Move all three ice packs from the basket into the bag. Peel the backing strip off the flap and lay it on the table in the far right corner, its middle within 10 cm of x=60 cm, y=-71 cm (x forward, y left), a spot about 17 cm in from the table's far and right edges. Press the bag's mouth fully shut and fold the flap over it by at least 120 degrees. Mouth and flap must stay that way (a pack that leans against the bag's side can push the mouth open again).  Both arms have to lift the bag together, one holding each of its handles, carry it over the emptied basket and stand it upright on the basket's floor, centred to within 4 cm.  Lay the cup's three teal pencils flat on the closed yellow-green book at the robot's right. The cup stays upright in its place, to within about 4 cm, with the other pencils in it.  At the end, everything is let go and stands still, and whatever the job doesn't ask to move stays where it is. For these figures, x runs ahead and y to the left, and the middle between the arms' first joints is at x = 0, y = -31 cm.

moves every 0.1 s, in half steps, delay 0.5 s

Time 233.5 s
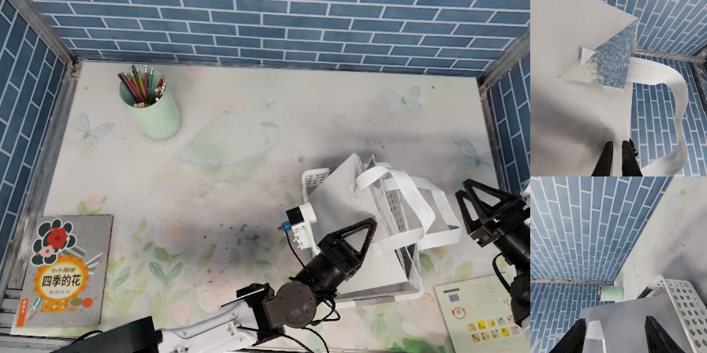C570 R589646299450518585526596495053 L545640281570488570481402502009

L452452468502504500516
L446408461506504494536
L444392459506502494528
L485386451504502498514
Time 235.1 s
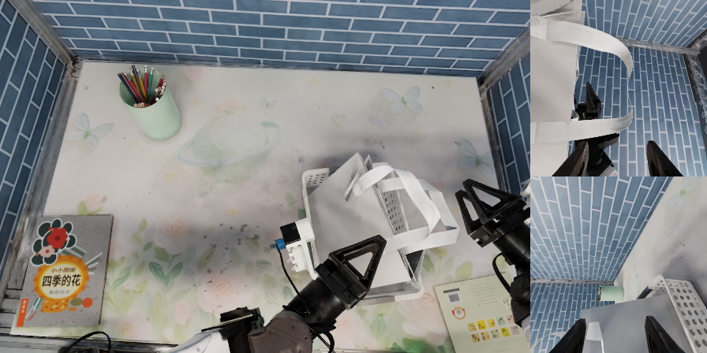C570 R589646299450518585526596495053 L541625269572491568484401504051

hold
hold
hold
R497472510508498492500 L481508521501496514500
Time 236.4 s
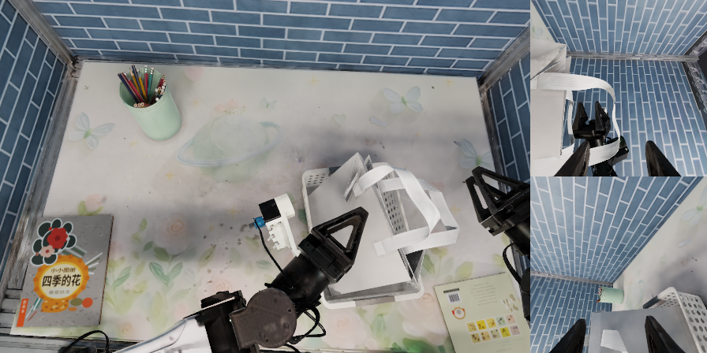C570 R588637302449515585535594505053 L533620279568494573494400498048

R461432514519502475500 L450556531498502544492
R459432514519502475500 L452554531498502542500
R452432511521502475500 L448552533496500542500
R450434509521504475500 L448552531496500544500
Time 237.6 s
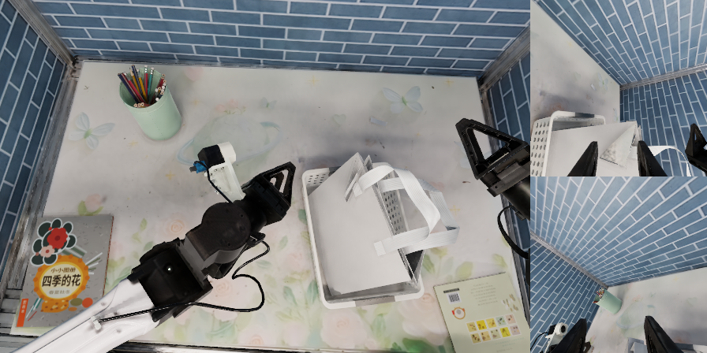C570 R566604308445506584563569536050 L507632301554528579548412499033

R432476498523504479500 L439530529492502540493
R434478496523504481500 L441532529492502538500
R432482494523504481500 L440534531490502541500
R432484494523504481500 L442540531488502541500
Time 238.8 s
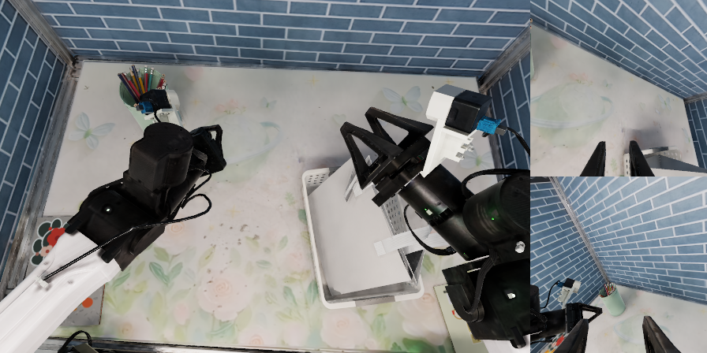C570 R525595303436500576572534561049 L475636320527553581585447507020

R434544498515508483500 L431546528480502539500
R438540497513508485500 L433544528482502537500
R460532504511508489500 L451540519484502531500
R468528506509510489500 L459540512485502527500
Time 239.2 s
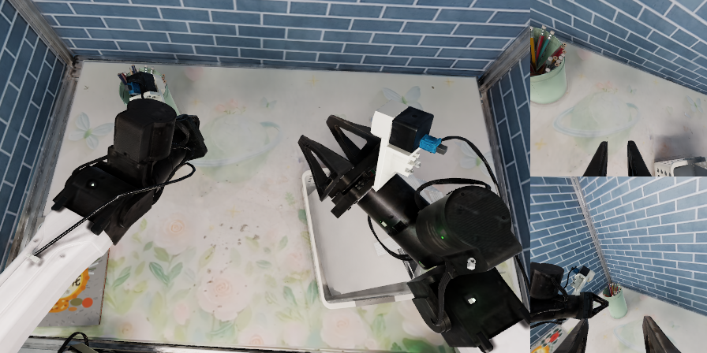C570 R512597299433499574572522566049 L464638326516560578593463509018

R472526503510510491500 L465536512485502523500
R466528500508508492500 L463534514487500521500
R468530502506506492500 L465532514487500519500
R476530505504506492500 L471534512489500517500
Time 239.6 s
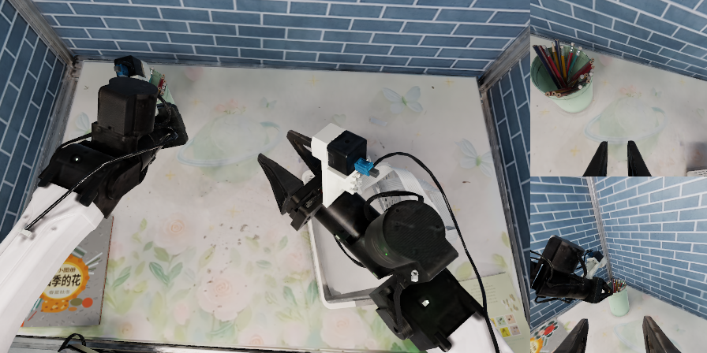C570 R500603296431500572572512568049 L454640332506566575597479511018

R482526505504506494500 L476532509489500515500
R482524503504506496500 L478532509489498515500
R482524503504504496500 L480530509489498513500
R480528503502504494500 L480530509491498513500
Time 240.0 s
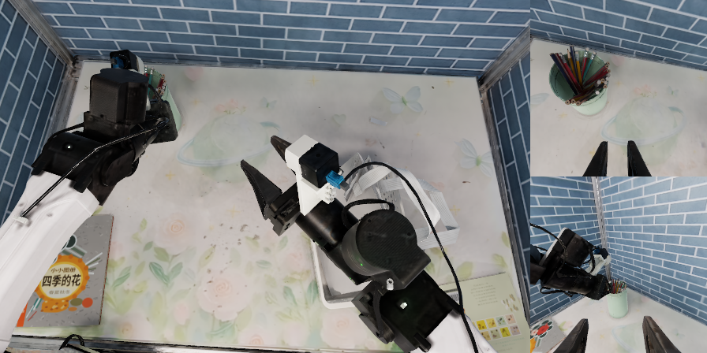C570 R495604295432499573573506568049 L448641334501569572599488510018

R482528503502504494500 L480530507491498511500
R486524503500504496500 L486530507490498509500
R492520504 L490528507492498506500
R496520506 L494528504492498504500
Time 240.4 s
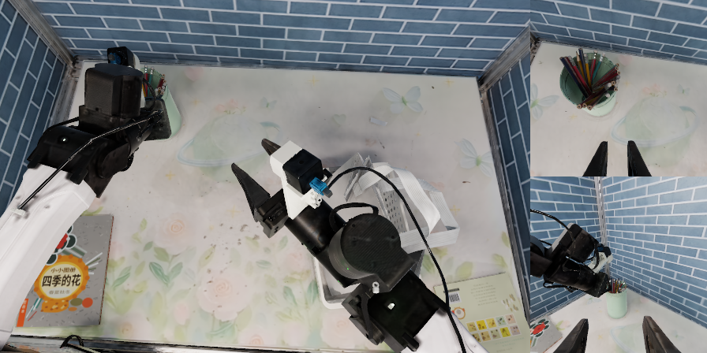C570 R492606294432499573573502568049 L445642335497570571599494510018

R496520506 L494528502492498504500
R496520506 L496528502492496504500
R494522506 L496528502494496504500
R494520504 L496524502494498502500
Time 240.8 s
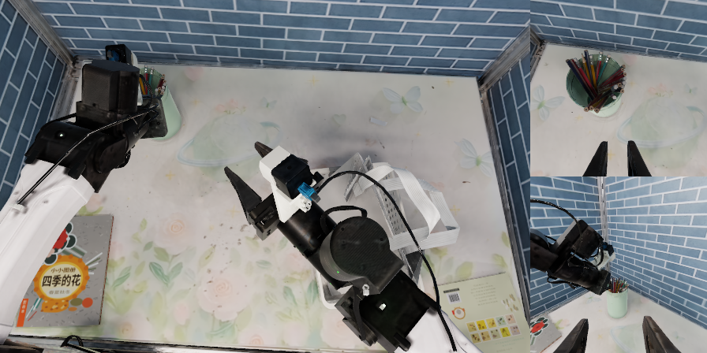C570 R490607294432499573573500568049 L443642336495571570600497509018

R496514502 L498516500
L500510500
L500506500
R500496500 L500506498
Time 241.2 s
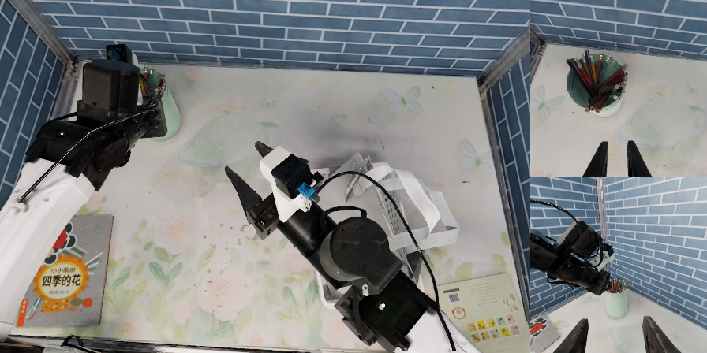C570 R490607294433499574574500567049 L443643336494572569600498510018

L500504498
hold
hold
hold
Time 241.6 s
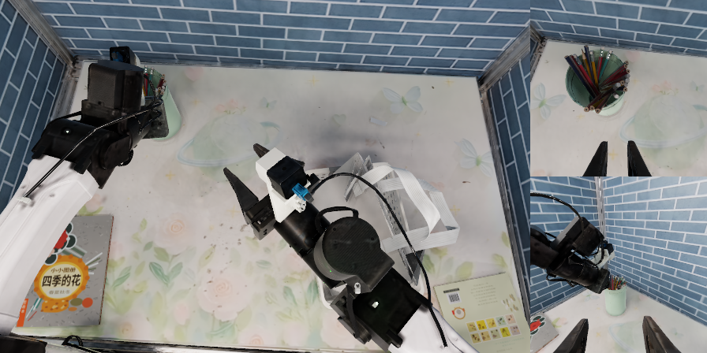C570 R490610295433501575575500567049 L442645336493573568599500510018

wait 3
L483506511498506500500
L469508520496514500500
L463508526494518500500
L481502523496518500500
L497492522500522498500
L505484520502522498500
L497484520502520498500
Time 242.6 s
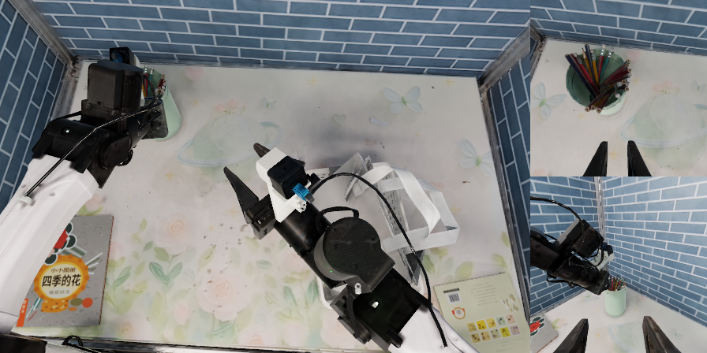C570 R490609295434500575575500566049 L441646337493574567599500510018

L495486520502518498500
L497490518500516498500
L499488516500516498500
L499488518502516498500
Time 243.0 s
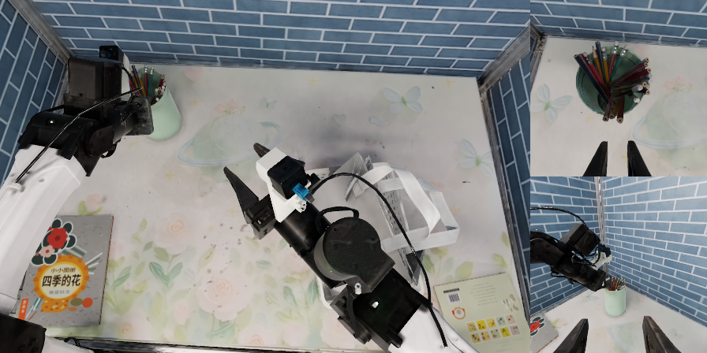C570 R490609295434500575575500566049 L435649339496576564600501505018

L501488514502514498500
L505486512502512498500
L509484510504510498500
L511484509504510498500
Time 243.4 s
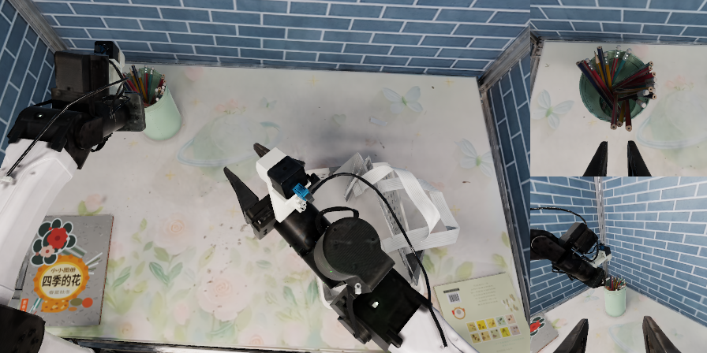C570 R490609295434500575575500566049 L432650341499577564600501501018

L510484507504508498500
L508484508504506498500
L506486508504506498500
L504492506
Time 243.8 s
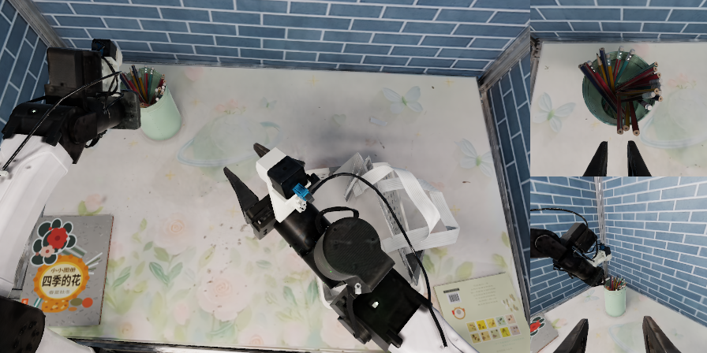C570 R490609295434500575575500566049 L430650342501578563600501498018

L502496502
hold
hold
hold
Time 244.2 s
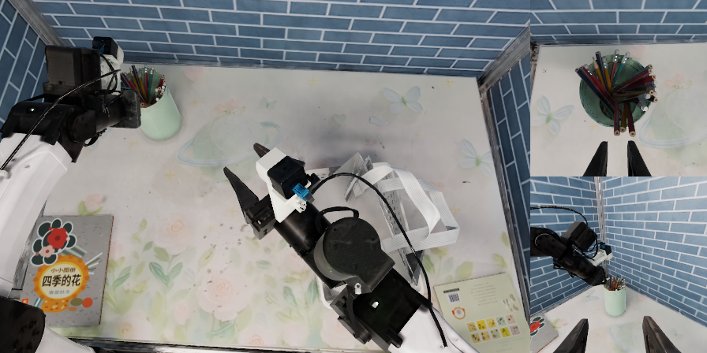C570 R490609295434500575575500566049 L431649343503577564600500495018

hold
L515496517501498516500
L528492533504498530500
L538490544504498542500
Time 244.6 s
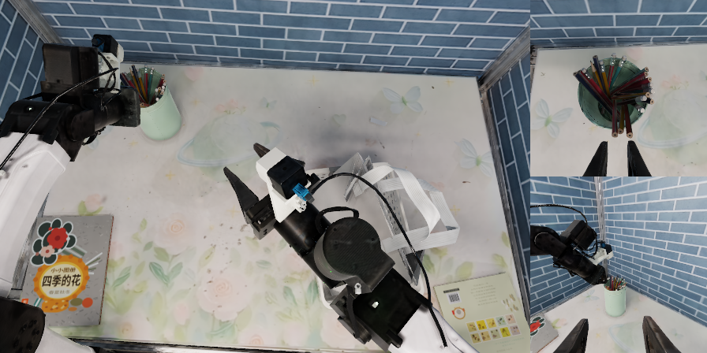C570 R490609295434500575575500566049 L432648343505577564600500493018

L544494540503498548500
L536498542501494550500
L526502545501490550500
L522510545500490546500
L520516537498490538500
L515516525498492532500
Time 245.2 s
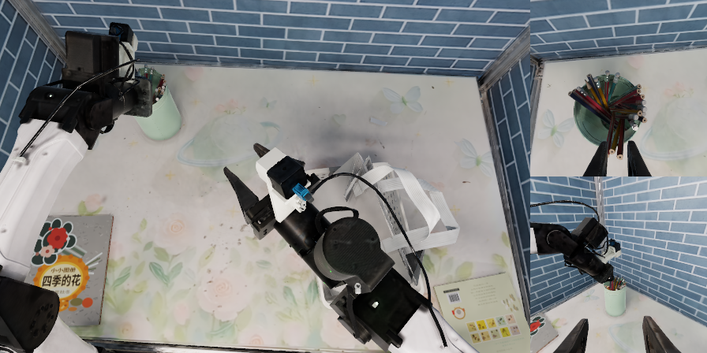C570 R490610295434500575575500566049 L437646349497575566599511492018

L505518518497492524500
L499520510497494520500
L496516504499494514500
L494518500499496510500
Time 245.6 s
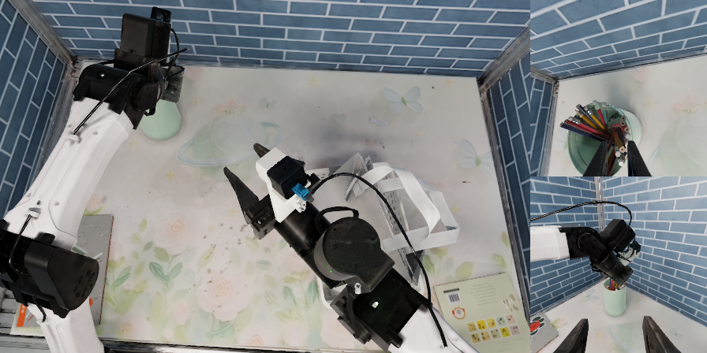C570 R490610295434500575575500566049 L445646359482571568595531493018

L492516500498496508500
L492518500500496506500
L494520500500496506500
L496524502500496506500
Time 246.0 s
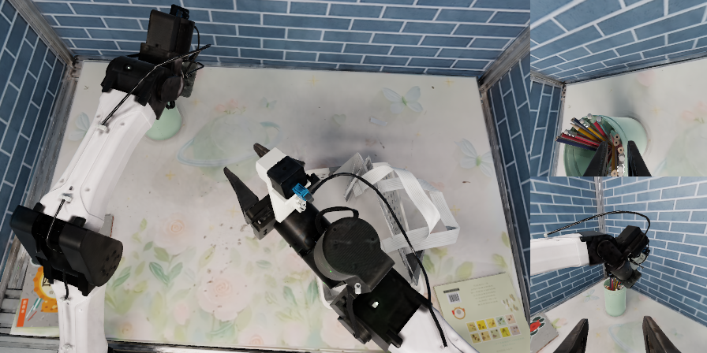C570 R490610295434500575575500566049 L447649364474569567592540495018

L496520504500498506500
L494520506
L494522504
L494520502
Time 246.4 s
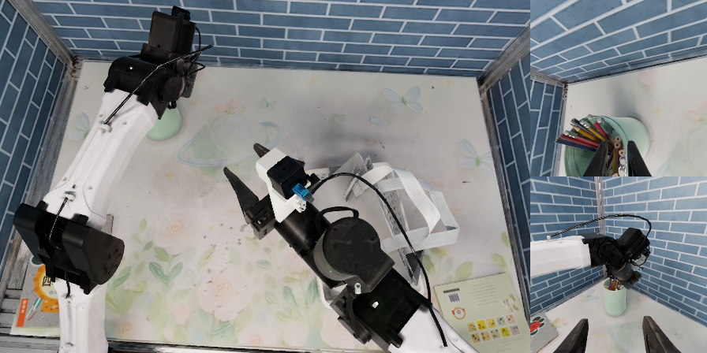C570 R490609295434500575575500566049 L446651364473569567591541495018

L494516502
L494516502
L494516502
L494516502
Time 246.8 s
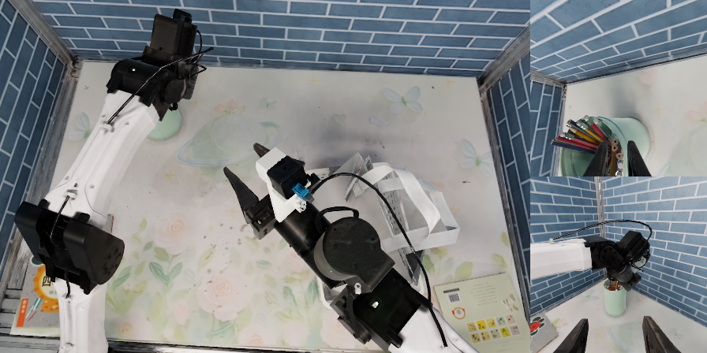C570 R490609295434500575575500566049 L446652364472569567591542494018

L494514500
L496510500
L498504500
hold
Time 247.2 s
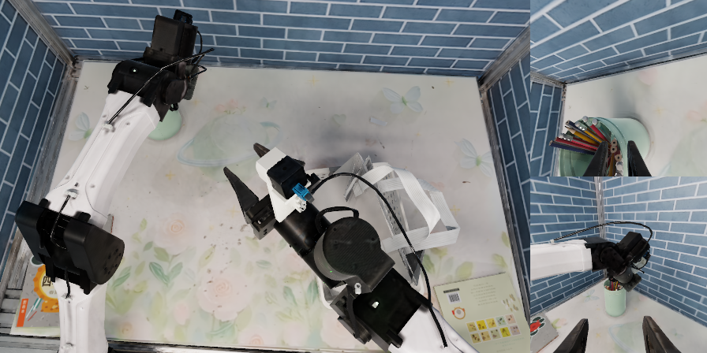C570 R490609295434500575575500566049 L446653365472569567590542494018

hold
hold
hold
L500504502
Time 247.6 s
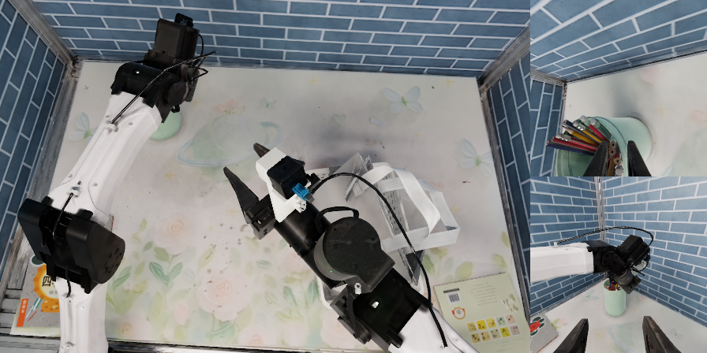C570 R490609295434500575575500566049 L446655365470569566590544495018

L496510504
L494514508
L493518510
L491516511
L491512511
L492506506
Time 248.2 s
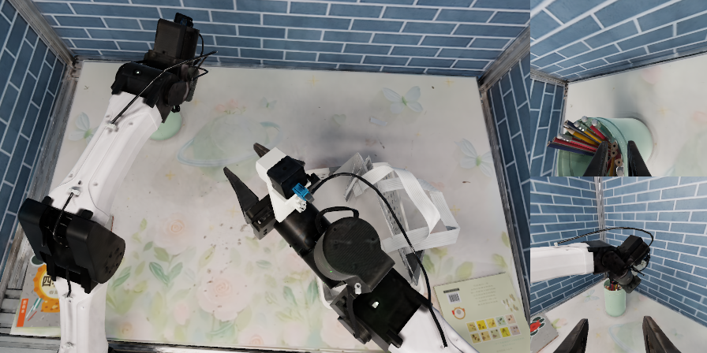C570 R490609295434500575575500566049 L445655365470568567590544495018

L496504504
hold
hold
hold
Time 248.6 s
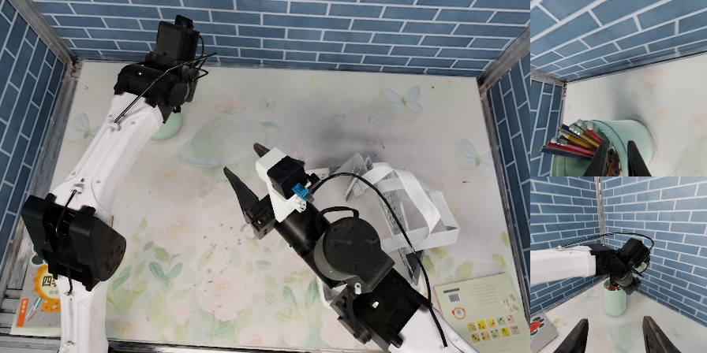C570 R490609295434500575575500566049 L445657366469568566590544496018

hold
hold
hold
L500500502
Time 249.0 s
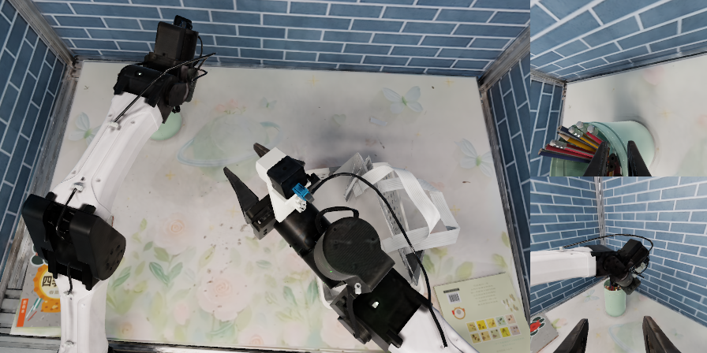C570 R490609295434500575575500566049 L444658366469568567589544496018

L502502502
L502500500
hold
hold
hold
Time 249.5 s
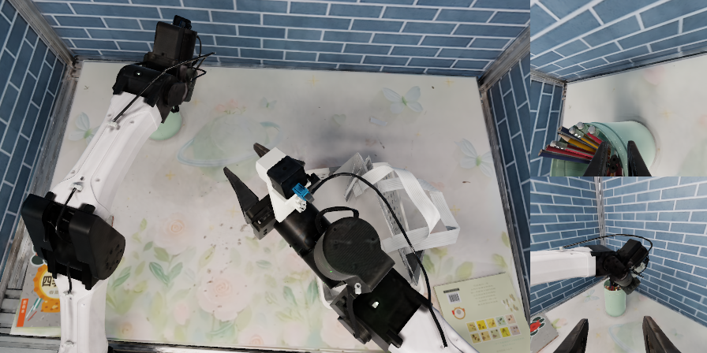C570 R490609295434500575575500566049 L444658367469568566590544496018

hold
hold
L504498500
L506498500
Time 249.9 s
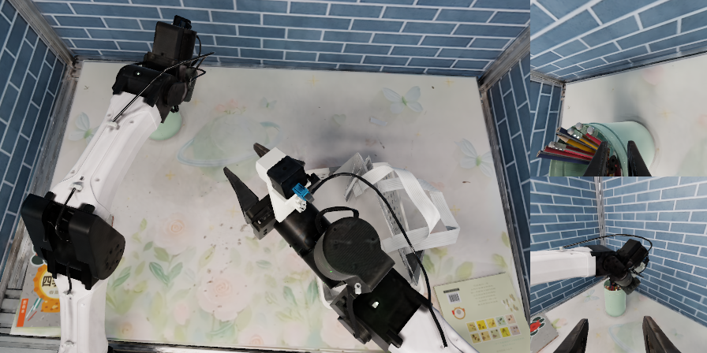C570 R490609295434500575575500566049 L444658367470568567590544495018

L506496500
L506496500
L506496500
L506496500
L506496500
L506496500
L504496500
L500496498
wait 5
L500498500502500500482
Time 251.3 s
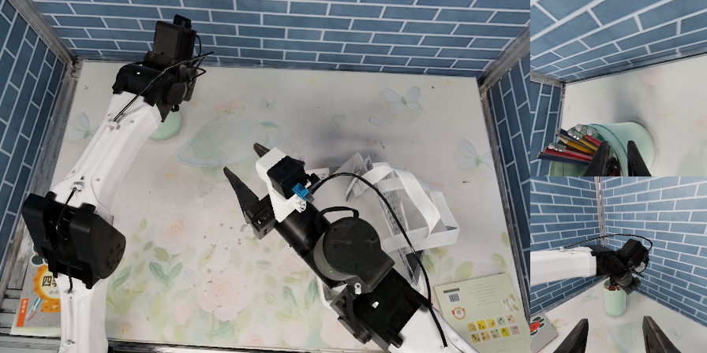C570 R490609295434500575575500566049 L444658367470568567590544495018

L500498500502500500482
L502498500500500498495
hold
hold
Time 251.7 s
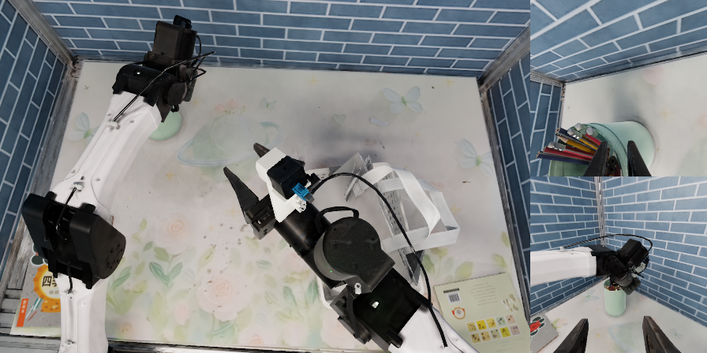C570 R490609295434500575575500566049 L444658367470569566590544495018

hold
hold
hold
hold
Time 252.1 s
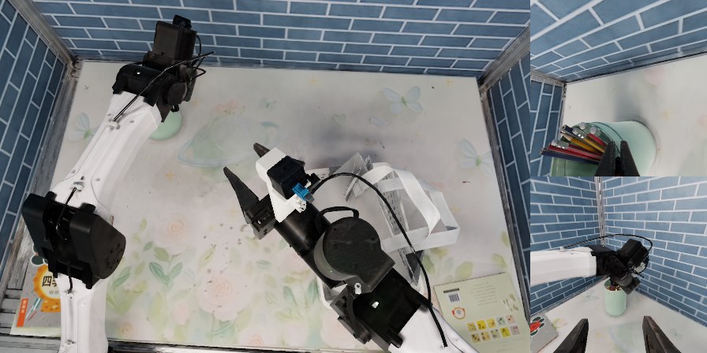C570 R490609295434500575575500566049 L444658367469568566589544496006

L504478498502502498496
L504458496
L505424486509504489496
L503398476513506483496
L500384460517508479496
L499360450523510475496
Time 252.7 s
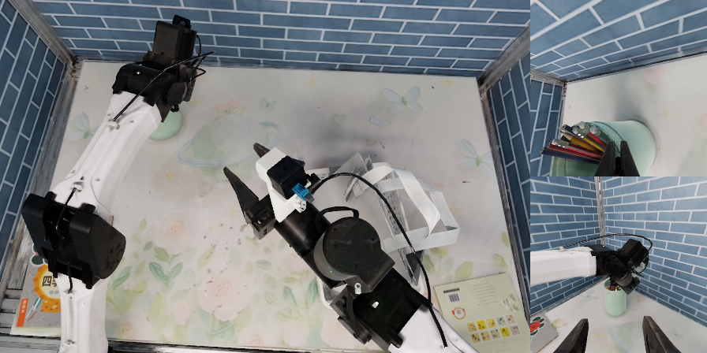C570 R490609295434500575575500566049 L444658367469568566590544496006

L496384462521506481496
L493420482517502487496
L494464498510500493496
L492494502
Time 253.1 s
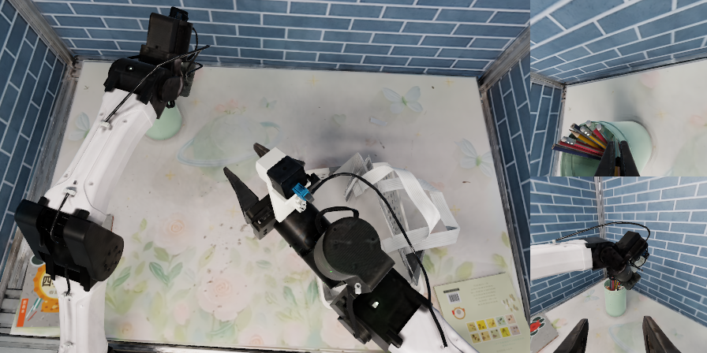C570 R490609295434500575575500566049 L445651365474568568592540495006

L490496503
L490494503
L490494503
L494492502
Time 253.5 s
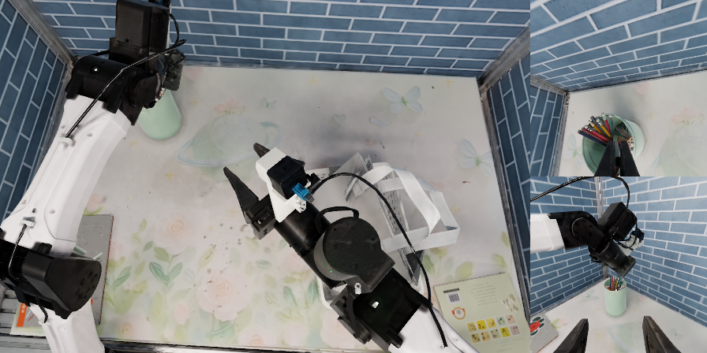C570 R490609295434500575575500566049 L446635360483564574595532494006

L498492502
L500490500
L500488500
L500490498
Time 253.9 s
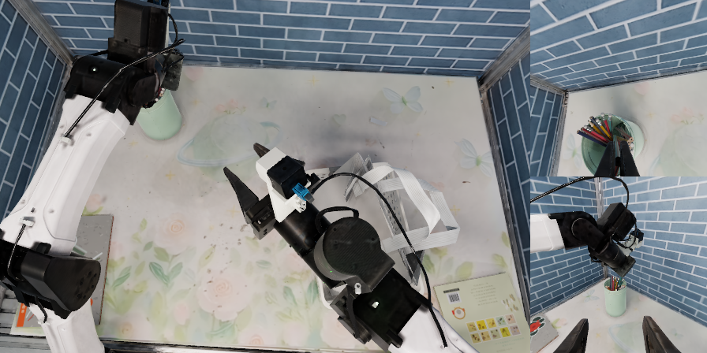C570 R490609295434500575575500566049 L446635360483565574595531494006

L500490498
L500492498
L500490498
L500492498
